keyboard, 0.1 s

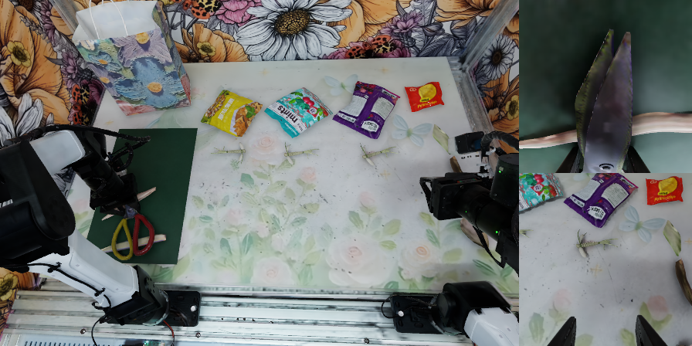R 315 542 246, -9 67 74, 99 0 12, 46. L -375 686 255, 7 98 -20, 94 0 33, 36. Camera 702, -6 89 45, 100 6 0

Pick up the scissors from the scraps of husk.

R> x1 L> r3 w1 x36
